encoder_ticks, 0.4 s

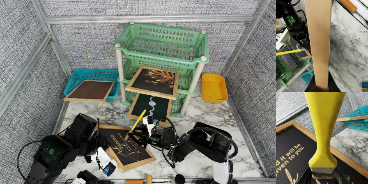R joints 55 114 34 85 -17 34, 225 104 154, 30 95 7, 83 -22 -52, 37. L joints -31 44 69 -82 11 108, 117 199 259, 34 -43 -84, -52 66 -55, 14. Camera -127 70 893, 64 0 -77, -1 -100 -1
2671,3345,2440,3017,1850,2429,37,1694,2554,2828,1109,2169,3273,14

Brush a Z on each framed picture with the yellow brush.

2649,3448,2516,3000,1926,2416,0,1699,2554,2832,1113,2175,3276,0
